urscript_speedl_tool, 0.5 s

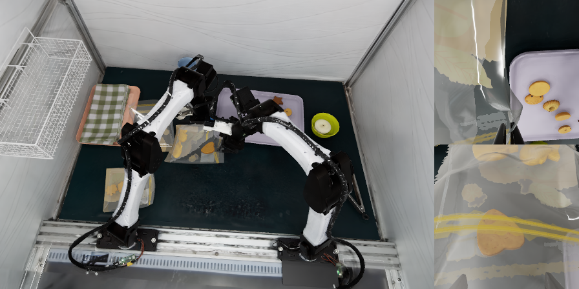R 32 799 429, -54 84 2, 15 7 99, 60. L -16 819 523, 27 96 -1, 17 -4 98, 4. Camera 961, 2 88 47, 100 -2 0

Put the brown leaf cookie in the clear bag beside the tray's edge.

speedl(in_tool([-0.046, 0.060, -0.087, -0.06, 0.00, 0.07]), a=5) # right
rq_move(88) # right
speedl(in_tool([0.024, -0.001, -0.035, 0.00, -0.33, -0.01]), a=5) # left
rq_move(255) # left
